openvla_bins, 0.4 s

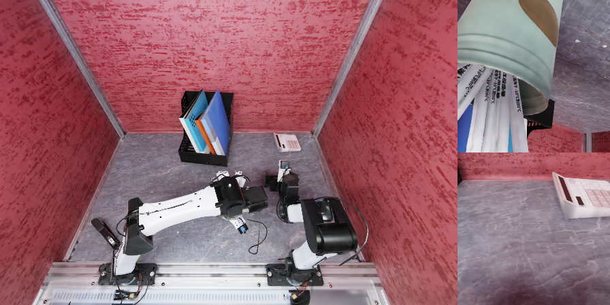R 227 96 934, -1 -51 86, 100 -1 1, 97. L -21 163 730, -16 6 99, -83 53 -17, 33. Camera 882, 0 -64 -77

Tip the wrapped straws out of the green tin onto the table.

128 128 128 128 128 128 255 128 128 128 127 128 129 84
